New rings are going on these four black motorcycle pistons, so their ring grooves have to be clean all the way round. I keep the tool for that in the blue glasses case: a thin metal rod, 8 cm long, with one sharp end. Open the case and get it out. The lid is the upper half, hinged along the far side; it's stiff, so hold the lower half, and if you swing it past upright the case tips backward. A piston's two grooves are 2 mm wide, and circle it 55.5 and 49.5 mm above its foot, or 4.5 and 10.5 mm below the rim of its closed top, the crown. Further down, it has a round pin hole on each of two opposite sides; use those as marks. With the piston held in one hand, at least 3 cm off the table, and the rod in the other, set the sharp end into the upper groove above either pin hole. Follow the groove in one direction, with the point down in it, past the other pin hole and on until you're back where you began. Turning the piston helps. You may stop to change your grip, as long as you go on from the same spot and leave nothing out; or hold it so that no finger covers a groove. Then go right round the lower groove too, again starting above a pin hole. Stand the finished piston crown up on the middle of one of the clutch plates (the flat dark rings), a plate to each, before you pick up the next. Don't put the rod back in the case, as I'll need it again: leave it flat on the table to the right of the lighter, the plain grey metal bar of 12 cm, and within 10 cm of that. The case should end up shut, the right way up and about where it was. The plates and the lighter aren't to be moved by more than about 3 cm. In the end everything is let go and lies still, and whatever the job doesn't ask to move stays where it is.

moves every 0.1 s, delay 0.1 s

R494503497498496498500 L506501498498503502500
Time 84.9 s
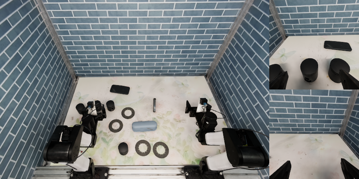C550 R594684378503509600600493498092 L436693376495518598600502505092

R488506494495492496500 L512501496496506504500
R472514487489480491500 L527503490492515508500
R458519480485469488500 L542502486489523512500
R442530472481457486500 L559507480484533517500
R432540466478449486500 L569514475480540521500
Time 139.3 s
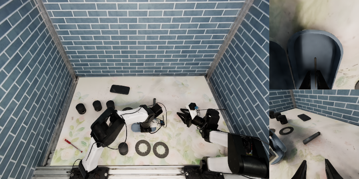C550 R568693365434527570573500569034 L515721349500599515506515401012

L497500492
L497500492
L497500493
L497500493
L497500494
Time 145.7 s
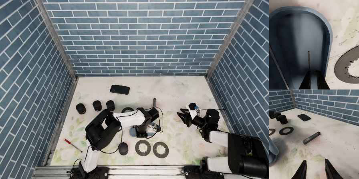C550 R568693365434527570573500569034 L507721339496600504504505400013

L497492525510499498500
L500490526510499497500
L500490525510499498500
L500490525510499498500
L500490526510499498500
L500490526510499498500
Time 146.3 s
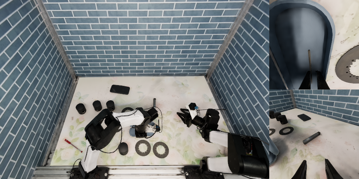C550 R568693365434527570573500569034 L506721339496600504504504400013

L500490524510499498500
L502491522510499497500
L506491513507500497500
L508492506505501496500
L507493503502501497500
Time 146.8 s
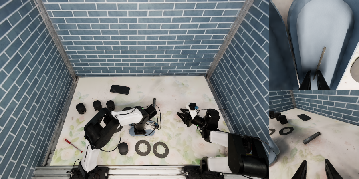C550 R568693365434527570573500569034 L505721345496599511506511401013

L505494500
L503498498
L502499498
L502499498
L501499499
hold
hold
L501499499
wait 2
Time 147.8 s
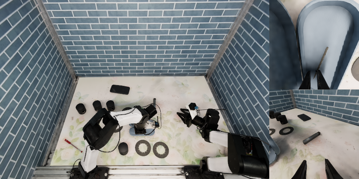C550 R568693365434527570573500569034 L506719346498599513506513401013

hold
hold
hold
L498500498501508500500
L496500497502516500500
L494501496502521500500
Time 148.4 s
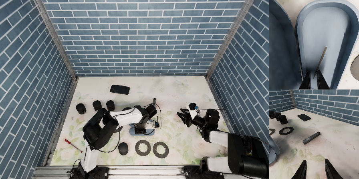C550 R568693365434527570573500569034 L506718346499599513500513401013

L492503495502524500500
L494506496501519500500
L496507497501514500500
L498507499501508500500
L498507500500504500500
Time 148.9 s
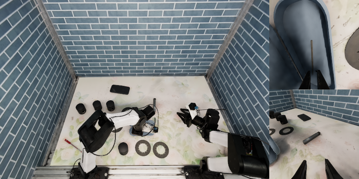C550 R568693365434527570573500569034 L504718344502599515479515403013

L497507500
L497508499
L497509499
L496509499
L495510498
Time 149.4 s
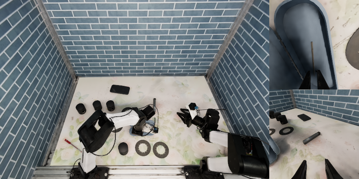C550 R568693365434527570573500569034 L505718344503599515477516404013

L495511498
L495511498
L495511498
L495512498
L494512497
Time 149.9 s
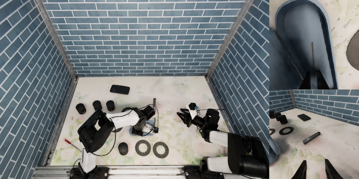C550 R568693365434527570573500569034 L505718345503599516477516404013

L494512497
L494512497
L495511498
L495511498
L495509498
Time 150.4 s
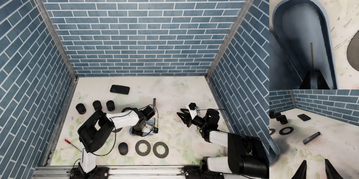C550 R568693365434527570573500569034 L505719344503599515477516404013

L496508499
L498506499
L499505499
L499504499
L499503499
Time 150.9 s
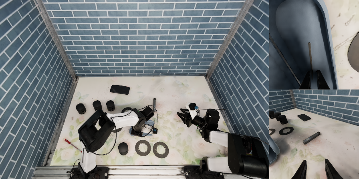C550 R568693365434527570573500569034 L504721344503599515478515404013

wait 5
L500500501500499500500
L500501502500497500500
L501500503500496500500
L501500503500496500500
L501501504500496500500
L502501504501496500500
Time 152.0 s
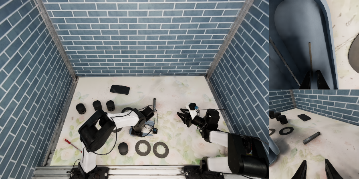C550 R568693365434527570573500569034 L504721344502599515478515403013

L502502504501497500500
L501502503501497500500
L501502503
L500502503
L500502503
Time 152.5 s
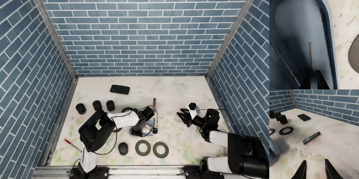C550 R568693365434527570573500569034 L504721344502599514479515403013

L500502503
L500502503
L501502503
L501502503
L500502503
L500502503
L501502503
L501502503
L501502503
L500502503
L500500503
L501499503
L501499503
L500499503
L501499503
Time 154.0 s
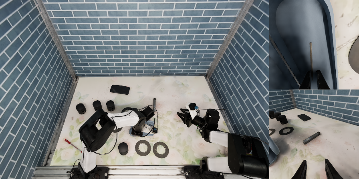C550 R568693365434527570573500569034 L504721344502599514481514403013

L501499503
L500499503501499500493
L501499503501500500493
L501499503
hold
hold
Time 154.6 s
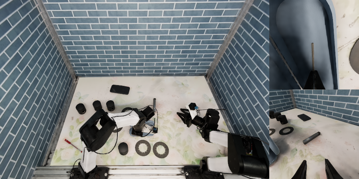C550 R568693365434527570573500569034 L504721344502599514481514403003

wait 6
L501499501500499500507
L501499502500498500507
L501499501500498500505
hold
hold
hold
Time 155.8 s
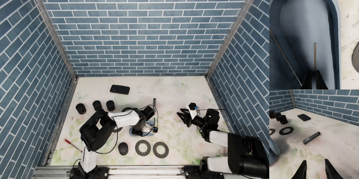C550 R568693365434527570573500569034 L504721345501599515482515403009

L500501499
hold
L500502499
L500503499
L500503499
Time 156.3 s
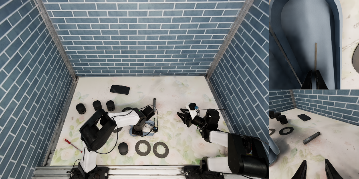C550 R568693365434527570573500569034 L504721345501599515483515403009

L500503499
L500503499
L500503499
L500503499
L500503499
L500503499
L500503499
L500503499
L500503499
L500502500
L500502500
L500502500
L500502499
L500503498499501500500
L499503498499502500491
L499503497499502500491
L500502499
L500502500
L499502500
L499502500
L499502500
L499502500
L499502500
L499502500
L499502500
L499502500
L499502500
L499502500
L499502500
L499502500
L499502500
L499500499
L499498499
L499496499
L499494498
L499490498
L499488498
L498485497
L498482496
L499470494
L498459491
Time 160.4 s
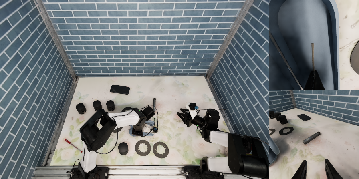C550 R568693365434527570573500569034 L504721344501599513482513402002

R495499499504499497500 L498441490500502500499
R490498497507497493500 L499426490501503498499
R477496493516494484500 L497421500499508499499
R466494489525491476500 L492425506497514502499
R455492486535489469500 L488437518493525505499
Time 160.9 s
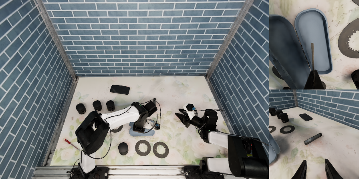C550 R563692363432527568568489572034 L507704345502599515479515403002

R453491487542489465500 L482450528489533508499
R451489488547491464500 L479465529486537509499
R452486490551493465500 L479474524485538509499
R454484492553495468500 L482477508486533506499
R454484494554497471500 L486477498488527504499
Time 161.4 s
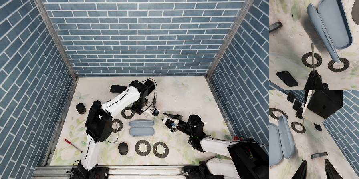C550 R539690353426523563534432565034 L505690364501600509449508414002

R456483496552500475500 L488480486490519502499
R456478497552501478500 L490483483492512501499
R461472504546503485500 L491486483493507501499
R464467512540504491500 L492487486495504500499
R472470519529505496500 L494487488496503499499
